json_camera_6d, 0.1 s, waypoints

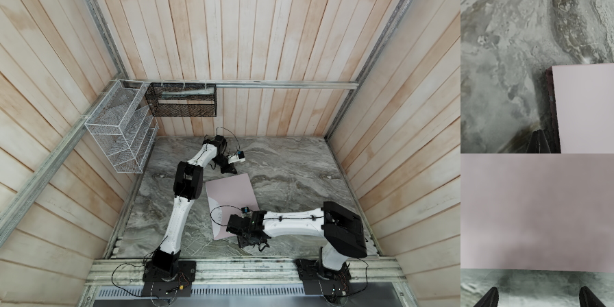R 84 367 811, -2 52 85, 98 -17 12, 69. L 27 103 1035, 63 58 52, 10 60 -79, 0. Camera 876, 1 -65 -76
{"right": {"position": [0.084, 0.367, 0.811], "rotation": [-0.205, -0.836, 0.509, 0.979, -0.167, 0.121], "gripper": 0.069}, "left": {"position": [0.027, 0.103, 1.035], "rotation": [0.771, -0.549, -0.321, 0.100, 0.603, -0.791], "gripper": 0.000}}

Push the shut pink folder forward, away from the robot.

{"right": {"position": [0.081, 0.357, 0.821], "rotation": [-0.191, -0.841, 0.506, 0.981, -0.152, 0.118], "gripper": 0.070}, "left": {"position": [0.029, 0.112, 1.032], "rotation": [0.778, -0.555, -0.293, 0.112, 0.582, -0.805], "gripper": 0.000}}
